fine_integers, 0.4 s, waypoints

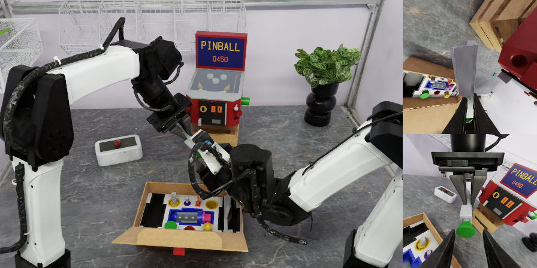R 260 -12 174, 88 45 -12, 46 -78 43, 48. L 324 32 185, 7 -46 -89, 47 -77 44, 8. Camera -357 22 678, 81 -3 -58, -4 -100 0
26041,-1220,17356,-20977,-10422,-20683,4814,32450,3241,18458,25761,6661,-613,794

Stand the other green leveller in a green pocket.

25924,-978,17595,-20801,-10278,-20653,4820,32399,3272,18437,25722,6604,-674,0
